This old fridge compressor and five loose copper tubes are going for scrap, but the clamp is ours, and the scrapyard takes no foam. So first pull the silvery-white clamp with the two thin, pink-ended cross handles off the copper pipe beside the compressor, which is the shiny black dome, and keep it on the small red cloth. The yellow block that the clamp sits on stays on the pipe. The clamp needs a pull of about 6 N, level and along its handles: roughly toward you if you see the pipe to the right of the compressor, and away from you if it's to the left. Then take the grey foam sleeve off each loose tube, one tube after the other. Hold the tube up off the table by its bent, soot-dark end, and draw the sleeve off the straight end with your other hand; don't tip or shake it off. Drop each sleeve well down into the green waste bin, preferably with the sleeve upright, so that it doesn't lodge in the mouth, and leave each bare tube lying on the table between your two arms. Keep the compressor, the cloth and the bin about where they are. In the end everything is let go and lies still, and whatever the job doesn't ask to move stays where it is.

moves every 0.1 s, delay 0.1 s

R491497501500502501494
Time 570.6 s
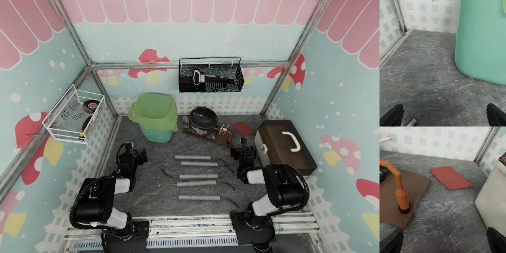C551 R582708382521534592597480485095 L420709372488533594599496514096

R481495501501505503494
R463488503502510506485
R450480506503516509488
R445475506504522511480
R447478502503527512486
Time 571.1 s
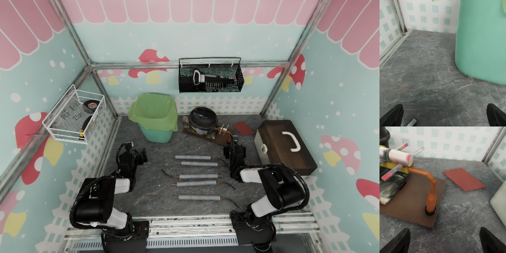C551 R566704384521534591597486483076 L420709372488533594599496514096

R459488503500528511479
R468495504498528509486
R492501511498524505493
R509504517498519502500
R518507514498512499500
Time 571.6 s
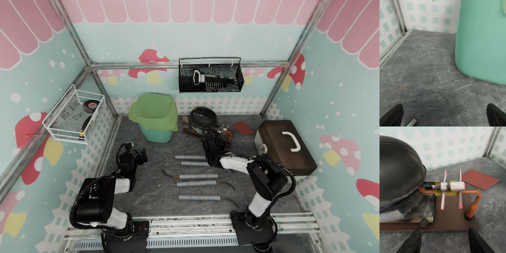C551 R545697390536536586592501461052 L420709372488533594599496514096

R519506512499508498500
R513501507500505498500
R506498504501503499500
R502497503
R501496503
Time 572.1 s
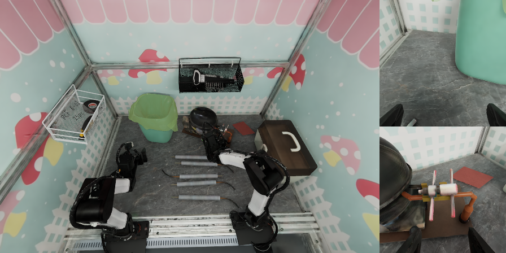C551 R549700393542538582589500455052 L420709372488533594599496514096

R501496503
R501496503
R502497503
R502498502
R502499501
R502499500
hold
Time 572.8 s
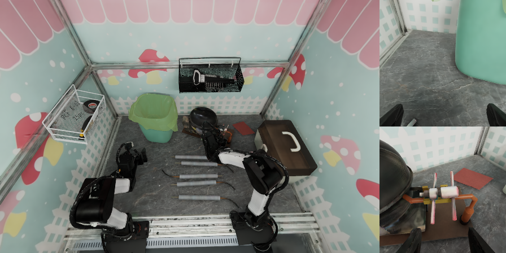C551 R549699394543537582589500454052 L420709372488533594599496514096

hold
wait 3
R503501506
R506502512
R508503517
R506502519
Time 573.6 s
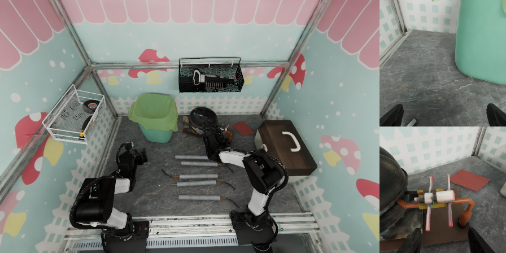C551 R552699396546536581587499451052 L420709372488533594599496514096

R501501516500497501494
R499500514500496501494
R497500509500497501490
R497501506499497501493
R498501504
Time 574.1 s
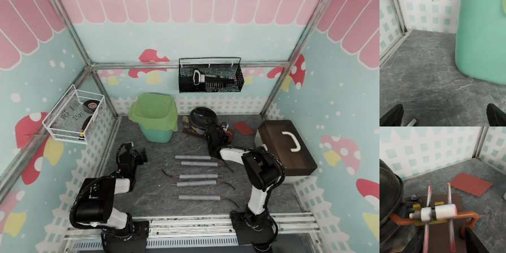C551 R554699401545536582588500452043 L420709372488533594599496514096

R499501502
R499501502
R498502502
R498502501499499500489
R498501501500499500489
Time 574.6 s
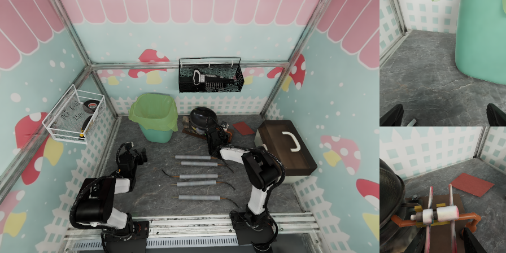C551 R554699401544537582588500453038 L420709372488533594599496514096

R500501500500500500494
R502502498
R502501498
R502501498
R502501498500501499468
R502501498500501499468
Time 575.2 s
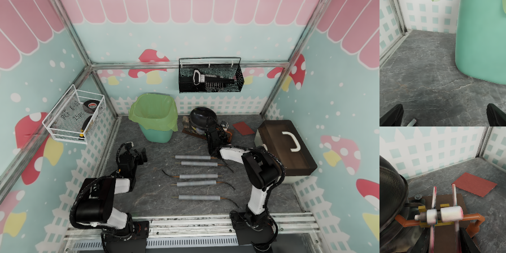C551 R553699402543537582589501454032 L420709372488533594599496514096

R502501499500501499469
R502501499500501499469
R502501499500501499469
R502501498
R501501499
R501502497500497499490
R501502495499494499490
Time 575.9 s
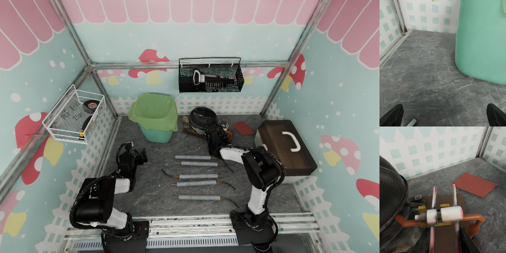C551 R553699402543537583589501454031 L420709372488533594599496514096

R502502494499490500490
R502502493497487500490
R501502494497486500490
R501502495496487500490
R500502495496490500490
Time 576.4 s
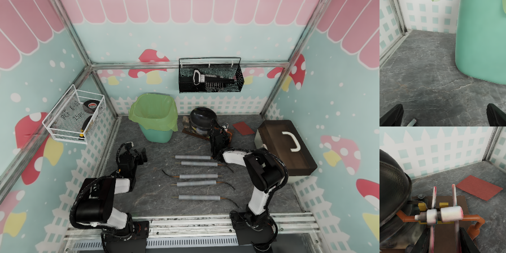C551 R554699401534534588593502464031 L420709372488533594599496514096

R500502495496493500490
R496501489496498500490
R493500482497502500490
R493500483497502500490
R496500485497503500490
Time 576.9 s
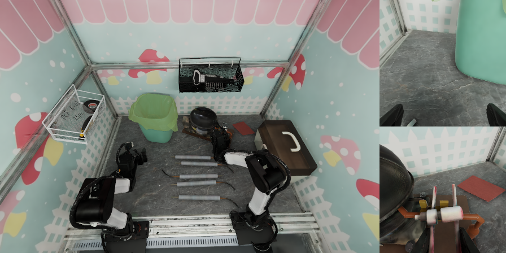C551 R554699399533535588594500465031 L420709372488533594599496514096

R497498491
R497497494
R496496495498498502490
R496496496498498502490
R496496497499498502490
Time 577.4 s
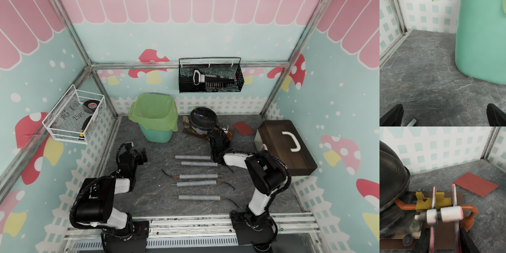C551 R554700397536536586593498462031 L420709372488533594599496514096

R497497499
R497497500
R498497501
R498497501
R498497502
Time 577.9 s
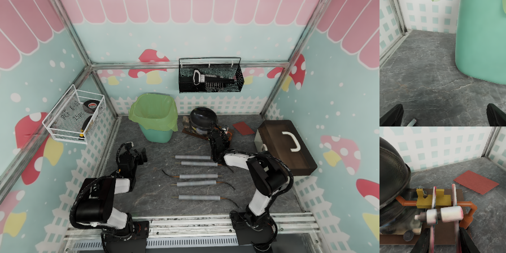C551 R553700396535538586593498463031 L420709372488533594599496514096

R498497502
R498497502
R498497502
R498497502
R498497502
R498497502
R498497502
R498497501
R499497501
R500498501
hold
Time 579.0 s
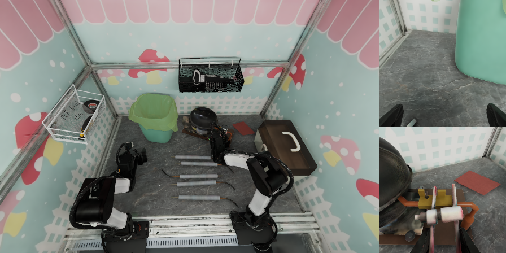C551 R553700396534537586593499464031 L420709372488533594599496514096

hold
hold
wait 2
R496498489
R492495478
R483490456
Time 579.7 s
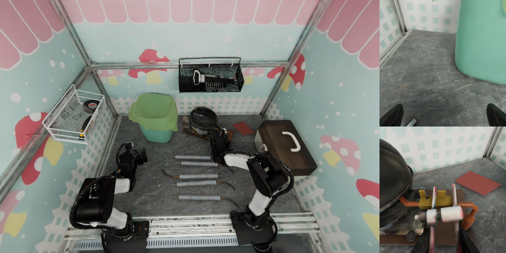C551 R552699395533537587593500464031 L420709372488533594599496514096

R478487440498503500490
R492491471492513503490
R510497508486524506490
R539510543481531508490
R556525551478533508490
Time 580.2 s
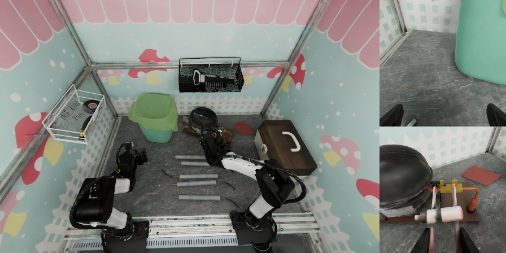C551 R543689388534542585591509459031 L420709372488533594599496514096

R568542543474530508490
R568547538473527509490
R565546534474524511490
R563543533475524512490
R563544530477520510490
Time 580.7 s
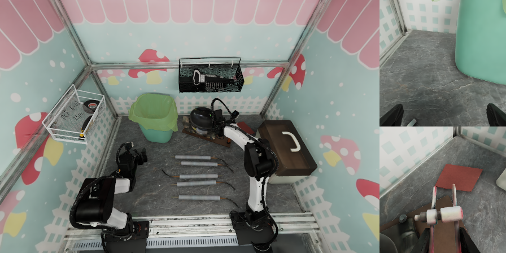C551 R571697416554565554564511424031 L420709372488533594599496514096

R563546526478517508490
R557548516480510505490
R551546511483505503490
R535545502486501501490
R523543501488499500490
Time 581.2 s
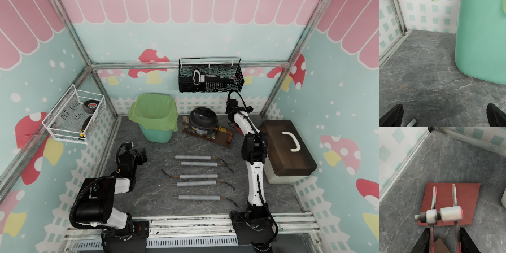C551 R593707429555575538550507414031 L420709372488533594599496514096

R511539499491498499490
R504537499493498499490
R502529498494499499490
R502525496494500499490
R502522495493500499490
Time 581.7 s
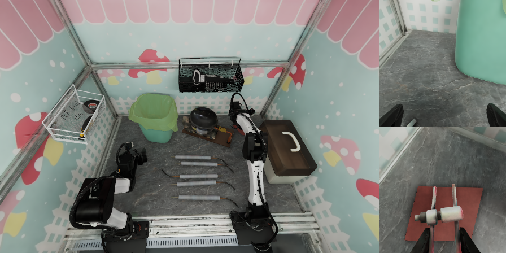C551 R597713430554576536551505414031 L420709372488533594599496514096

R502522494493500499490
R502523494493500499490
R502522494493500498490
R502520494493500499490
R502512495495500499490
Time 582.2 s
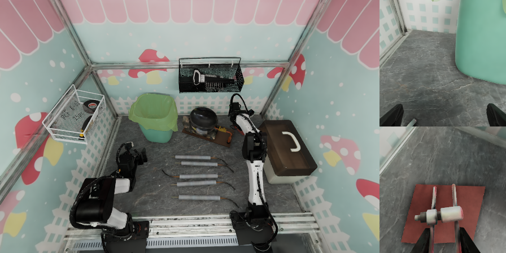C551 R597717430554577534551502414031 L420709372488533594599496514096

R502502496
R501494499
R501492501
R501493501
R500493501
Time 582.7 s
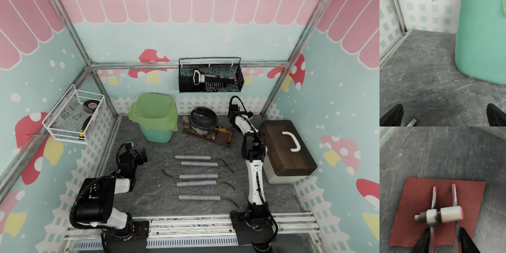C551 R597720429554578531551498414031 L420709372488533594599496514096

R500496500
R501496500
R501496500
R501496500
R500497500
R501496500
R501497500
R501497500
R500497500
R500497500
R500497500
R500497500
R500497500501500500522 L504501497498505503500
R500497500501500500522 L509501495496509505500
R500498500501500500519 L519503489492518511491
R499502499 L526503485489526515491
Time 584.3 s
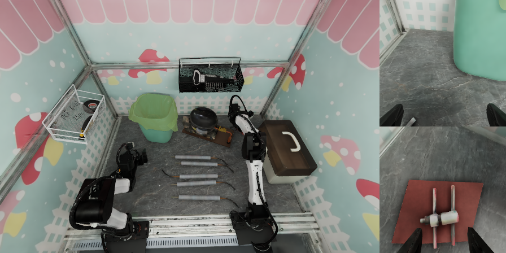C551 R597718429555577532551499414051 L421710371491535593599499510094

R497496497 L531506481486532519488
R495487496 L534510479483535521492
R476476483 L535511478482537522489
R456468473 L536511477481538522493
R441464457501498507500 L537512474481539522490
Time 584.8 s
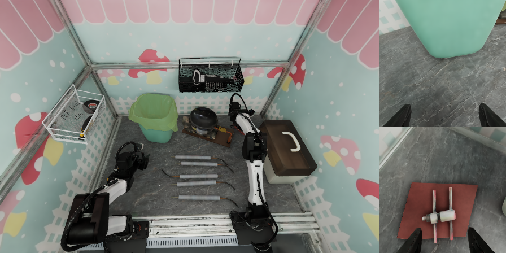C551 R595713427556577532550499414051 L431709366514550586594519473076

R435464448504496513500 L538514472480539522493
R443466442506495521500 L539514469480540522489
R449466444510495527500 L538513468480540521492
R450468447512494532500 L535514467480539521489
R445471448512492534500 L533517466479538521493
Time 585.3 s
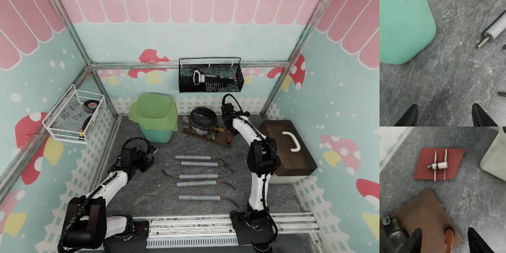C551 R575695404541582541555514418051 L444710360531571563565532431059

R437478447512490536500 L532518464478538522489
R433484446512489536500 L530516464478537522492
R432493443511489537506 L526514464479537523489
R432496443511489537506 L523513464479536524493
R432500444511489537511 L520513464479535524489
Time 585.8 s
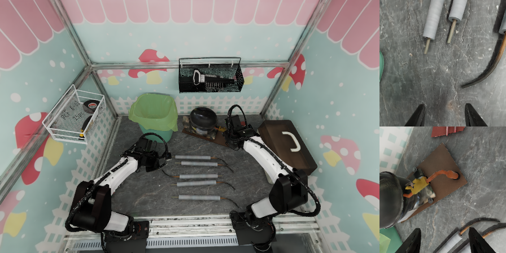C551 R557685378503581558552549430055 L459712353533589531518526405043

R432502444512489537508 L518512464480534524493
R435504448511490536511 L514515465481530522491
R439505451510491534507 L510517467482527520494
R447502462509493530508 L504526472485519516500
R455500469508495526500 L500532478489513512500
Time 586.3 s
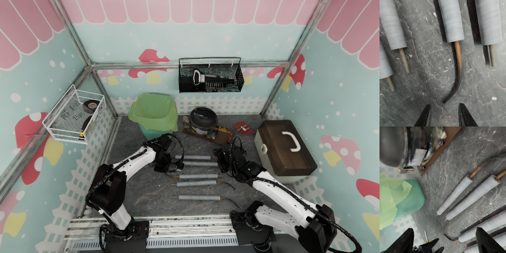C551 R536689351464566567537575446071 L470717346517598504474508404029

R467497482506499520500 L496532482492507508500
R476495490505500516500 L495530486494504506500
R485494498503501511500 L496526489495502504500
R490496502501501507500 L497521491496502503500
R492498502500500504500 L498515491496502502500
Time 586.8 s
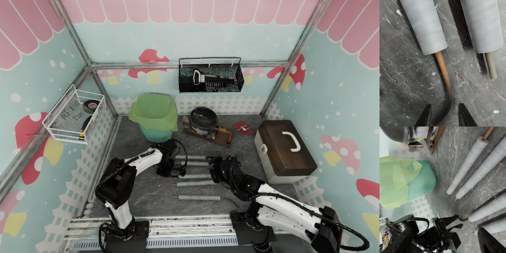C551 R527690343451552569523585452074 L470726344510599498467502406029

R493500501 L497510490496502502500
R493502500 L497508489495501502500
R493502500 L496508488495501503500
R493503500 L495507487494501503500
R495502499 L495507487494501503500
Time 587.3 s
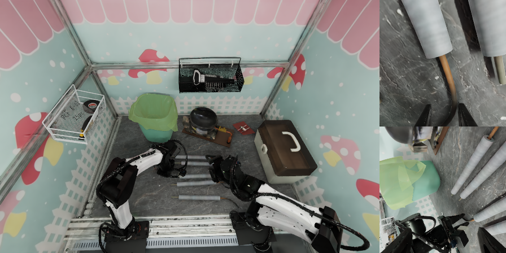C551 R527688344450550571520586453074 L471728344510599500466503406029

R496501499 L495506488494501503500
R497501498 L496505490496501502500
R498500499 L497502493497501501500
L499500496
hold
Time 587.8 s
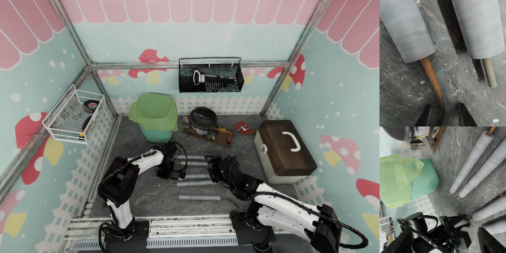C551 R525690344449551569521585452074 L470730341508600495465498406029

hold
L501499501
L502499502
L502499502
L502499502
L501499502
L502499502
L502499502
L501499502
L501499502
L501499502
L502499502
L501499502
L501499502
L501499502501499500485
L501499501501500500485
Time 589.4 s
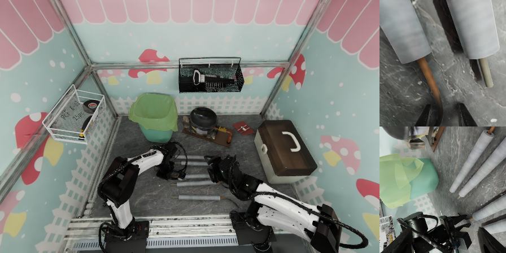C551 R525690344449551569521585452074 L470730341508600494465497406026

L500499501500500500491
hold
hold
hold
L499501498500500501494
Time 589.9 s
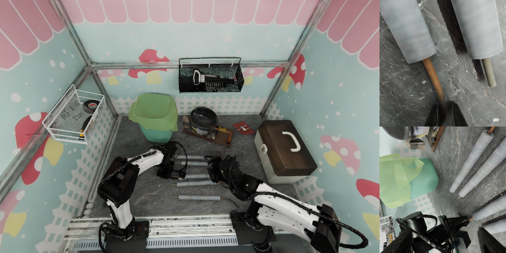C551 R525690344449551569521585452074 L470729342508600495465498406014

L499501498500500501494
L499501498
L499501498
L498501498
L498501498
L499501498499499501494
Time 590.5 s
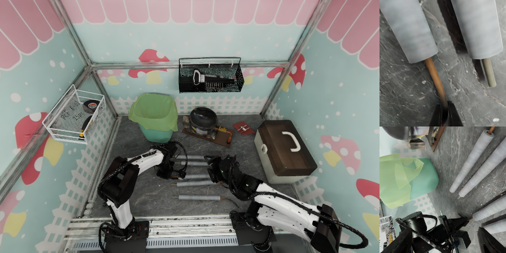C551 R525690344449551569521585452074 L470729342508600495465498406006

L499501498500500501494
L499501498
L498501499
L498501499
L497489499
L497477499
L492454496499495500496
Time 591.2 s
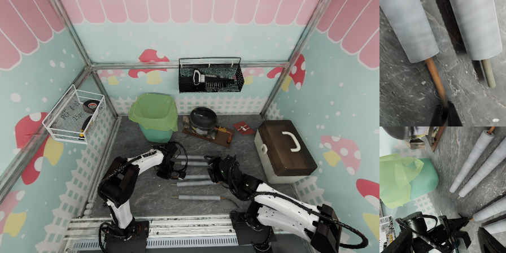C551 R525690344449551569521585452074 L470729341508600494465498406005

L489431495501490500496
L483426490502481499496
L475432482502473499496
L471451477499471500496
L472464478497472500496
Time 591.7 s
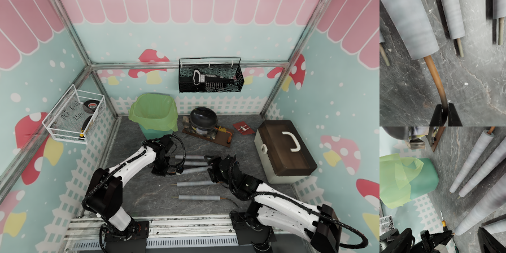C551 R525690344449551569521585452074 L466708337509600498480500402005

L480476484497478500496
L486482489498483500496
L492488494500489500496
L495491499501493499496
L497492502502496499496
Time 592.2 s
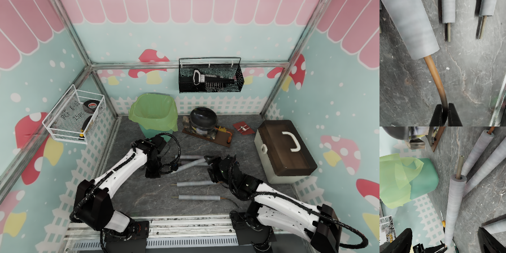C551 R525690344449551569521585452074 L459701331508600496502496400005

L498493503502497498496
L498493503502498498496
L499493504503498498496
L500494503502498498496
L501495503
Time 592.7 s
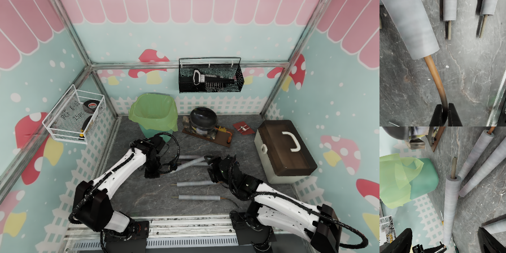C551 R525690344449551569521585452074 L458700331508600497504496400005

L501497503
L502497503
L503497502
L503498502
L502499500
